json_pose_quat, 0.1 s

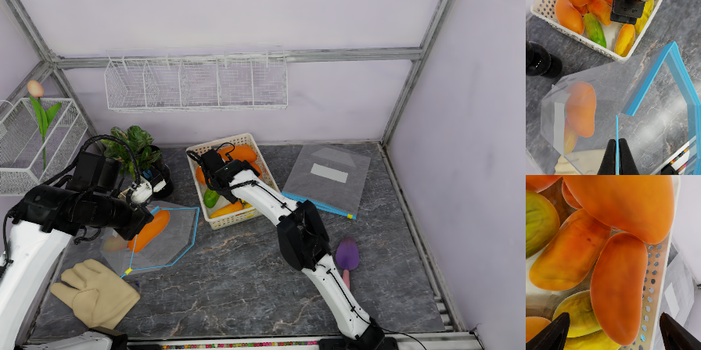R 486 -10 103, 64 -23 -74, 44 -67 59, 86. L 251 205 272, 41 -27 -87, -66 -75 -8, 1. Camera -121 -60 875, 63 -1 -77, -3 -100 -1
{"right": {"position": [0.486, -0.010, 0.103], "rotation": [0.236, 0.872, 0.329, 0.276], "gripper": 0.086}, "left": {"position": [0.251, 0.205, 0.272], "rotation": [0.052, 0.902, -0.349, 0.250], "gripper": 0.001}}

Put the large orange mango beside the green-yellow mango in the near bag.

{"right": {"position": [0.492, -0.013, 0.098], "rotation": [0.242, 0.869, 0.334, 0.274], "gripper": 0.087}, "left": {"position": [0.252, 0.205, 0.272], "gripper": 0.000}}
